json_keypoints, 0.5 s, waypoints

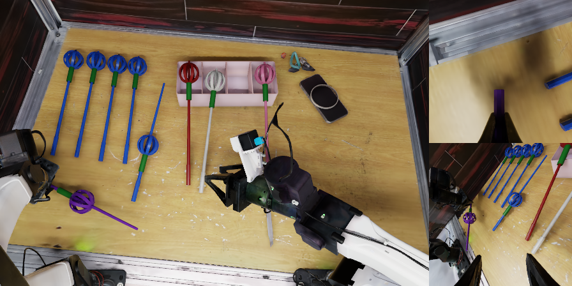R 211 -12 194, 43 78 -45, 54 -62 -57, 50. L 247 441 47, 25 38 -89, 91 -42 8, 11. Camera 1 6 846, 40 -2 -92, 0 -100 2
{"right": {"points": [159.6, -106.0, 247.5, 192.5, 9.7, 213.7, 230.3, -33.8, 174.0]}, "left": {"points": [216.4, 395.6, 153.5, 260.7, 434.6, 47.9, 232.8, 447.5, 45.4]}}

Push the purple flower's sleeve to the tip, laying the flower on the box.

{"right": {"points": [164.0, -138.1, 249.6, 200.8, -40.9, 182.5, 251.8, -63.2, 205.1]}, "left": {"points": [194.0, 297.3, 192.3, 284.2, 272.7, 115.7, 268.6, 289.3, 97.6]}}
